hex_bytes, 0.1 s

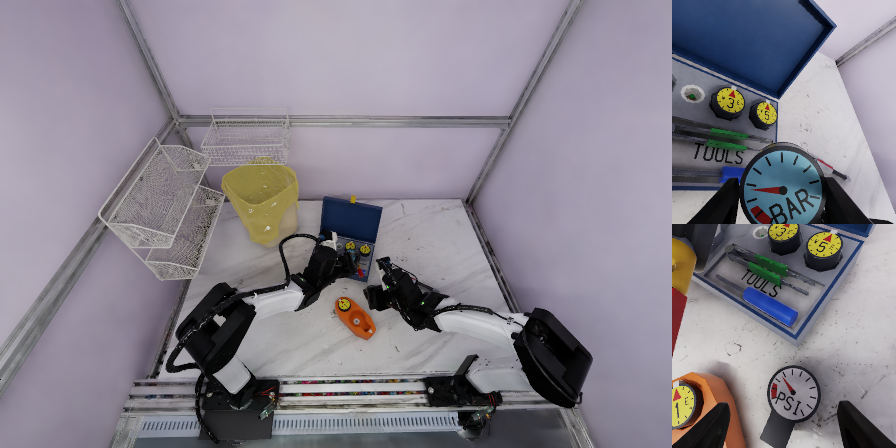R 143 821 406, -35 71 61, 92 15 36, 72. L 55 758 483, 55 45 70, 76 -62 -20, 51. Camera 901, 1 77 64, 100 -2 0

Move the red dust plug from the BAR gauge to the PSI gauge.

8177D47E984F8AB8995F1800800800801807801E47
